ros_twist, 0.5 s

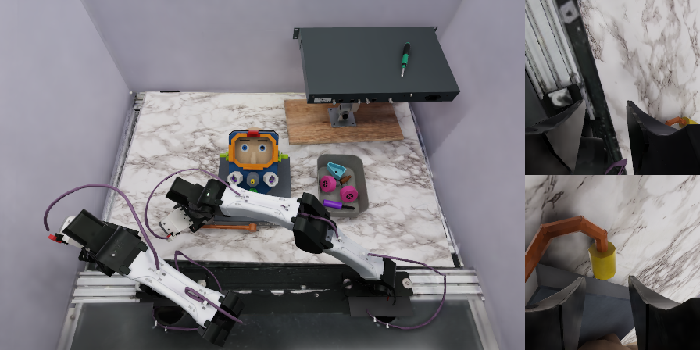R 231 226 68, 24 38 -89, 67 60 44, 45. L 69 404 171, 31 52 -80, 94 -28 19, 44. Camera -164 42 956, 49 -1 -87, -1 -100 1

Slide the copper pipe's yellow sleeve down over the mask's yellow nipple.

right_twist: {linear: {x: 0.000, y: -0.001, z: 0.000}, angular: {x: -0.01, y: 0.00, z: 0.00}}
right_gripper: {position: 0.046}
left_twist: {linear: {x: -0.001, y: 0.001, z: -0.001}, angular: {x: -0.01, y: 0.00, z: 0.00}}
left_gripper: {position: 0.044}
